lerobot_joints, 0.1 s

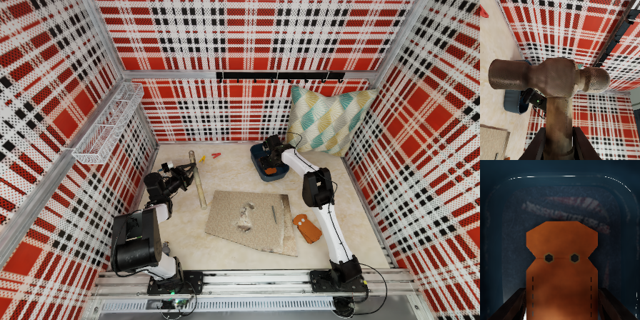R joints 20 150 132 -47 1 2, 570 -102 18, 41 12 -91, 30 -95 1, 64. L joints 14 87 32 52 53 -90, 394 259 220, 77 -63 -3, 6 2 100, 22. Camera -123 75 884, 64 -1 -76, -1 -100 1
{"right_j1.pos": 20.2, "right_j2.pos": 150.5, "right_j3.pos": 132.5, "right_j4.pos": -46.7, "right_j5.pos": 1.3, "right_j6.pos": 1.7, "right_grip.pos": 74, "left_j1.pos": 13.6, "left_j2.pos": 87.3, "left_j3.pos": 31.7, "left_j4.pos": 52.3, "left_j5.pos": 52.6, "left_j6.pos": -90.4, "left_grip.pos": 25}

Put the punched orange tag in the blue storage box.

{"right_j1.pos": 20.2, "right_j2.pos": 150.5, "right_j3.pos": 132.5, "right_j4.pos": -46.7, "right_j5.pos": 1.2, "right_j6.pos": 1.6, "right_grip.pos": 68, "left_j1.pos": 13.6, "left_j2.pos": 87.3, "left_j3.pos": 31.7, "left_j4.pos": 52.3, "left_j5.pos": 52.6, "left_j6.pos": -90.4, "left_grip.pos": 0}
